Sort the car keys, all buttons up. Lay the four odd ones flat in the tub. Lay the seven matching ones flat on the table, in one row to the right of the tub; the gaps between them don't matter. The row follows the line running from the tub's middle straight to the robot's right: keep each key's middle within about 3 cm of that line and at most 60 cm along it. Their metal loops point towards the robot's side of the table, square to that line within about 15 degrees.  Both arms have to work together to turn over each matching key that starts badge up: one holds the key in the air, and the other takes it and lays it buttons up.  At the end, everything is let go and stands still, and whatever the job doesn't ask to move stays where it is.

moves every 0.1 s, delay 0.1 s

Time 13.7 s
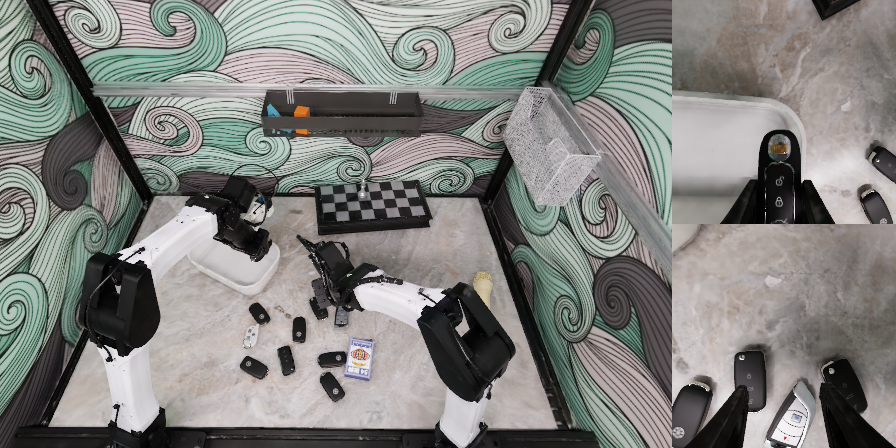C550 R496705370482586548591496541049 L452694391524593528589490456030

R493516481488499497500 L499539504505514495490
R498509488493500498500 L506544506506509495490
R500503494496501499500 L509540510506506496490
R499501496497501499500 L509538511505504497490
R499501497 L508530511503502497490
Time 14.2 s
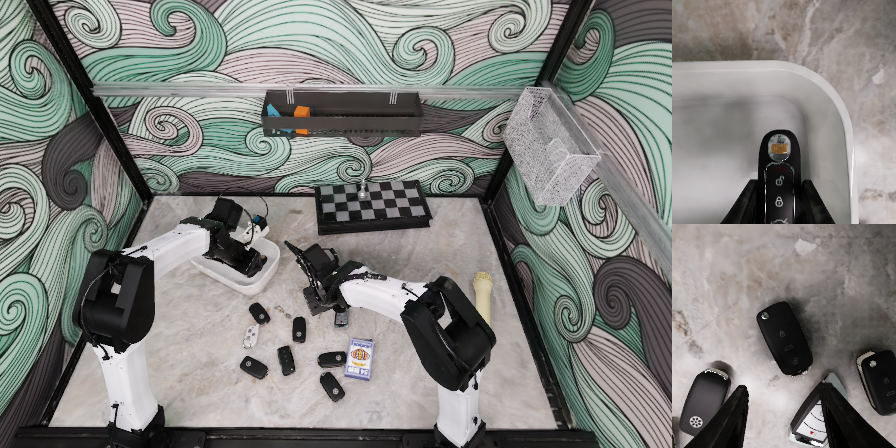C550 R493710365484591538590498543049 L448710389530592526583489445030

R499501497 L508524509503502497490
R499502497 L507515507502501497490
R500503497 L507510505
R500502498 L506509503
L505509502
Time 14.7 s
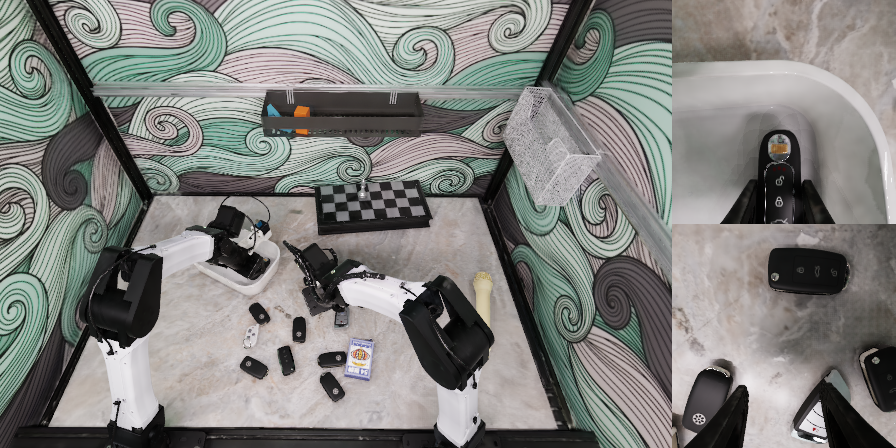C550 R493710364485592536591499543049 L449715391531590529582490444030

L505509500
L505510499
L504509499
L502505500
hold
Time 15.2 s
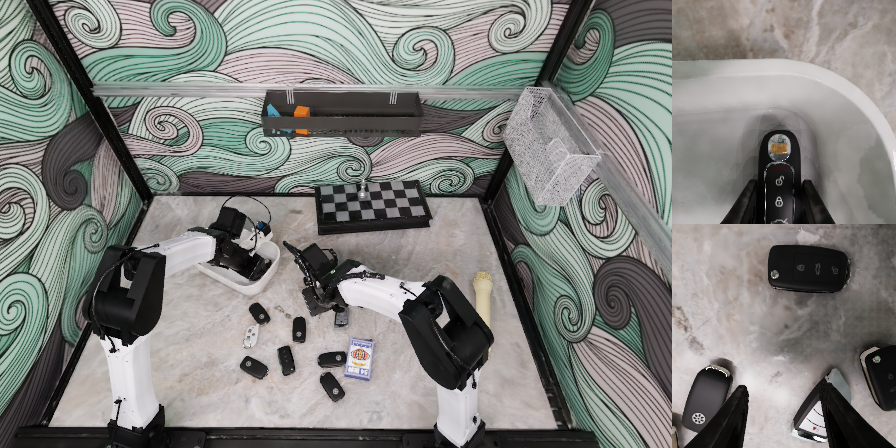C550 R493710364485592535591499542049 L449718391532590528582488444030

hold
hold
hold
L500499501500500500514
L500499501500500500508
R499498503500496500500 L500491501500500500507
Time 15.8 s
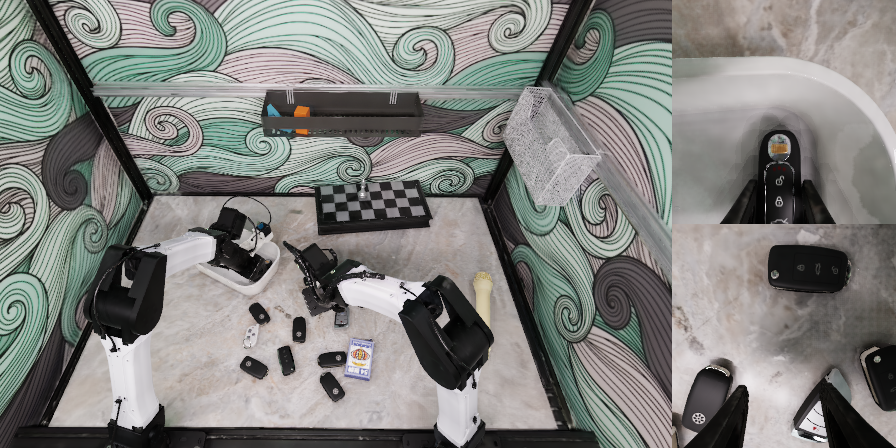C550 R493710364485592535591499542049 L450718391533590528582488443035

R498497505499493500500 L500484501
R498497510498484499500 L500469501
R499499513496475497500 L500455500
R501501517495464496500 L499451498
R501502517494454497500 L499451495
